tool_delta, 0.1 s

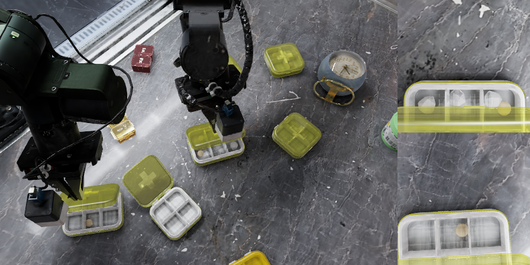R -187 500 156, 4 89 -46, -100 0 -9, 5. L 29 511 280, 14 90 -41, -96 2 -29, 3. Camera 569, 0 89 46, 100 0 0

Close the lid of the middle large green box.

R512490526504500495499 L516502520498501501499
